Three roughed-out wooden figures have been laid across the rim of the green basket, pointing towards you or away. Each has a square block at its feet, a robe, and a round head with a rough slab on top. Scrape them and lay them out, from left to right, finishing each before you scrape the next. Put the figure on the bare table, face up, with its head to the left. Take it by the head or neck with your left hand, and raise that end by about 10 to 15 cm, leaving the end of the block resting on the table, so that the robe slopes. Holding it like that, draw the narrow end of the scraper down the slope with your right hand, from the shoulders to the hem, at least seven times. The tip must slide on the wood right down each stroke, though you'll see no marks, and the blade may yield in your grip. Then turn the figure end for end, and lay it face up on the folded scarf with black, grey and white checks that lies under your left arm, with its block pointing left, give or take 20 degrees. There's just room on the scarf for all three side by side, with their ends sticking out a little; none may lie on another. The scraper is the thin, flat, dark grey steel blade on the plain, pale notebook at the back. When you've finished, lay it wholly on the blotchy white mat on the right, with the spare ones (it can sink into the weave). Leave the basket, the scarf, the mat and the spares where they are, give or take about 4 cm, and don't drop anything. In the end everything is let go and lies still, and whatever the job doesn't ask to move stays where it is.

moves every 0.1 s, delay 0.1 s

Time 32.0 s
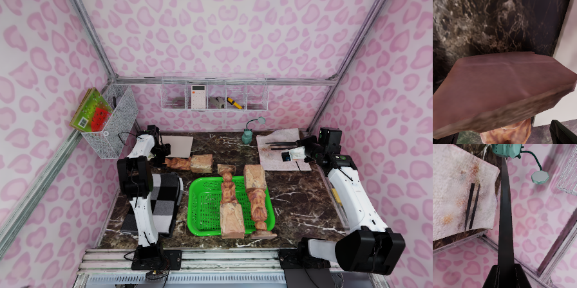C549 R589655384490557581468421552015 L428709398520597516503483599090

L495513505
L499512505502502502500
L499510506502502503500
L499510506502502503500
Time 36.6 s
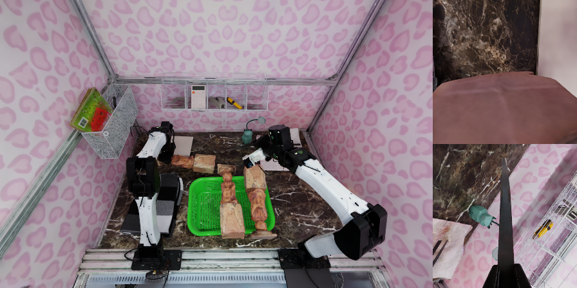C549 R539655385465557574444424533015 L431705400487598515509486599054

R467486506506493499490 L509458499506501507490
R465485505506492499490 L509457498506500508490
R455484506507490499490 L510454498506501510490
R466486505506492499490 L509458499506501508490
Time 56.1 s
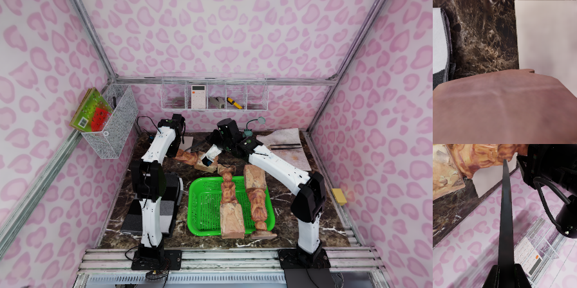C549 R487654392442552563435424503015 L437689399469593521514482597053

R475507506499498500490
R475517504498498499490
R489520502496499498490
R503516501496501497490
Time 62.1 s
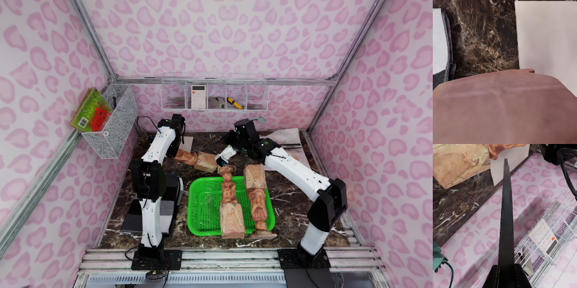C549 R506655389448555565435425512015 L437689399469593521514483598053

R521488493501504500490
R521487493501504500490
R522487493501504500490
R519488495501504500490
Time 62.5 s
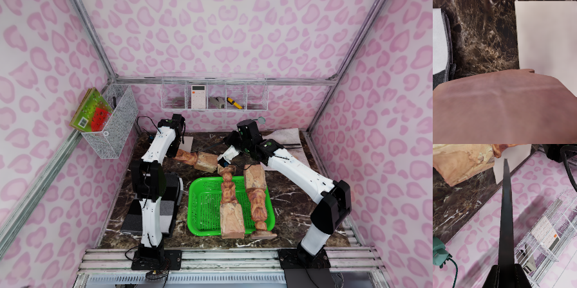C549 R509654388449555566435425512015 L437689399469593521514483598053

R516491495501503500490
R513492495501503500490
R513493496
R512491496
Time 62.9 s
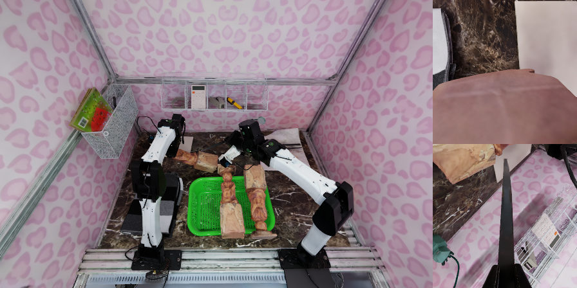C549 R510654388449555566435425513015 L437689399469593521514483598053

R512490497501503500490
R510490497
R507494498
R503499499
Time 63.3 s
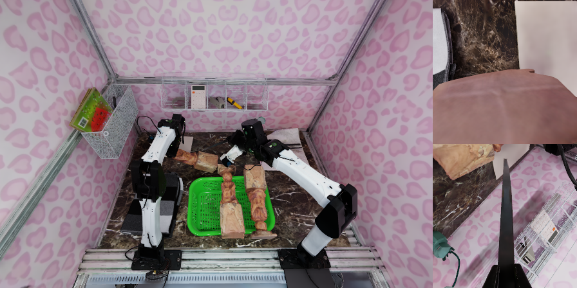C549 R512651387450553568436424512015 L437689399469593521514483598053

R501502500
R500502501
hold
hold
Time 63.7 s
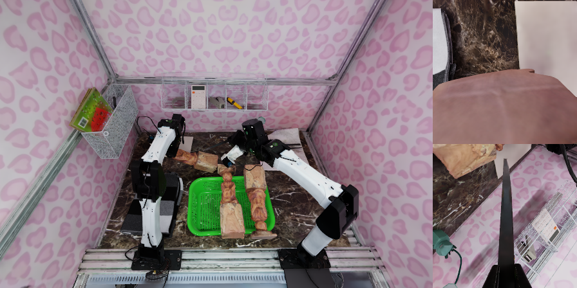C549 R513651387451554568435425513015 L437689399469593521514483598053

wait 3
R513501501500503501490 L495485502500502500490
R528501500499506501490 L490471503500505501490
R536502499498508502490 L487463503501507501490
R541499496499509502490 L488469506500510502490
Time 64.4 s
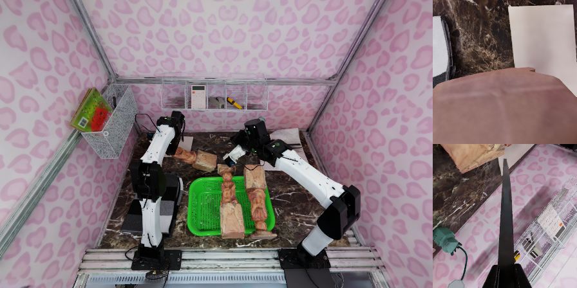C549 R518652388454555569436425517015 L436682400467591525518480596053

R541499494499509503490 L491479507499513501490
R543502493498510503490 L496482510498516501490
R544504494498510503490 L498485513499517501490
R544504494498510503490 L498485515500518501490
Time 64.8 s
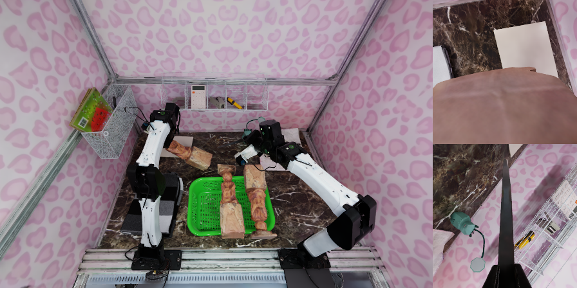C549 R535651388462555575441424526015 L432670402465588532533479592053

R543505494497509503490 L497485516500518501490
R542505493497509503490 L496485515501518501490
R541506493497508503490 L497486515501519500490
R540508491497508503490 L498487513501519500490
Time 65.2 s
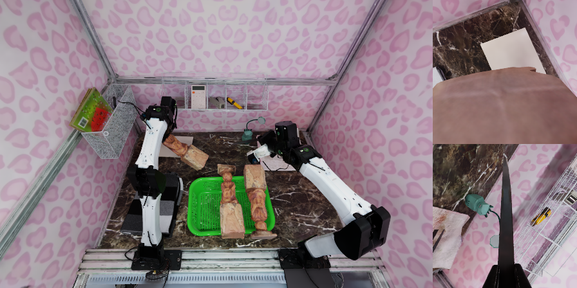C549 R549651387470555578446423534015 L430663405465585539547480586053

R539508492497508504490 L499486513502520499490
R539508492497507504490 L501487513502520499490
R538508492497507504490 L501489512502521499490
R538508492497507504490 L501487510503522498490
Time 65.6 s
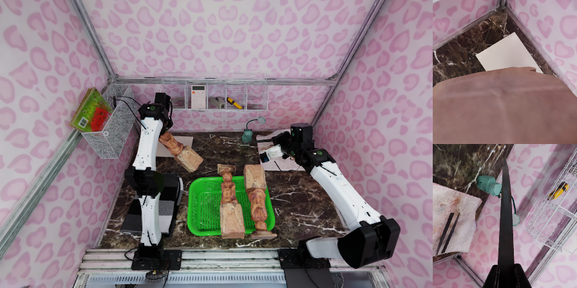C549 R564652387479555581453422541015 L428657407468584545562483576053

R537509492496507504490 L502488508504522498490
R537508492497507504490 L502483504505522497490
R537509492497507504490 L504475499507523497490
R537510492497506505490 L505469497509524497490
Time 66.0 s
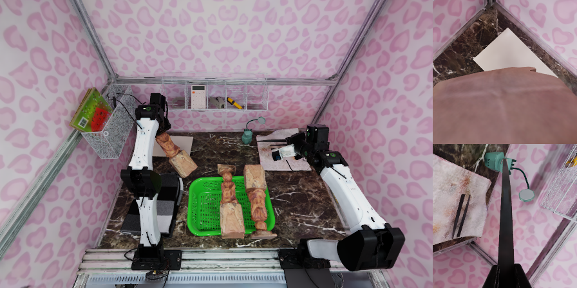C549 R580652386488556582461421548015 L426659407474585546576488564053

R531509493497505505490 L506471496509523496490
R515508494498501504490 L508476492506525496490
R500507495498498503490 L510482489504528497490
R492507495498496502490 L514488483502531497490
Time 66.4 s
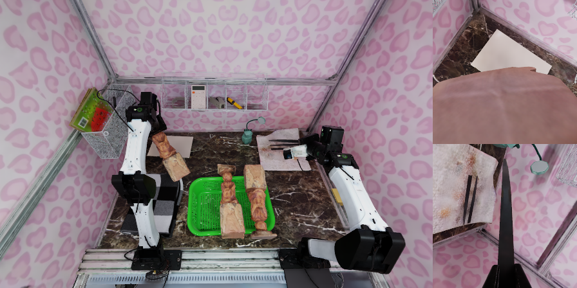C549 R592653385494556582469420552015 L426653403485584551588488546053

R492506495498496501490 L518492478501532497490
R493506496499497501490 L521493475500533496490
R493505496499497501490 L523494474500533495490
R494505497499497501490 L522498472499533495490
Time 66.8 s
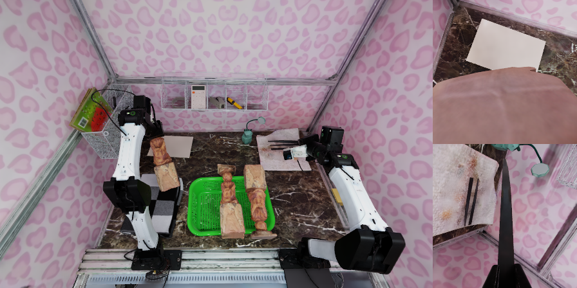C549 R592653384493557582469421552015 L428653395496587550597491524053

R495502498 L522504468497533495490
R496501499 L521508465495532496490
R498501499 L521510463494532496490
L520511461493532496490
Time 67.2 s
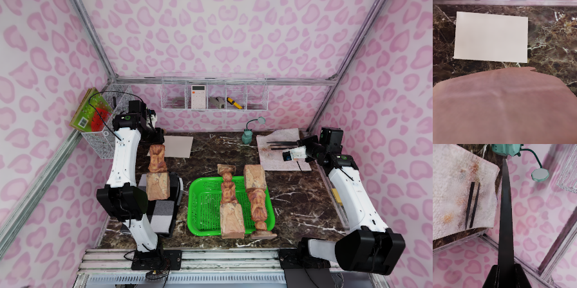C549 R590654384490557582469420552015 L431655387509589545600492496053

L519512459493532496490
L518514456492531497490
L518515454491531497490
L517516453491531498490
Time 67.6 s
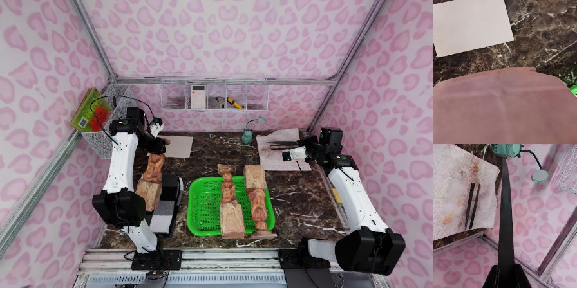C549 R590654384490557581468421552015 L435659375518592535594494465053

L516517452491531499490
L515518450491530500490
L515518449490530501490
L515518447490529502490
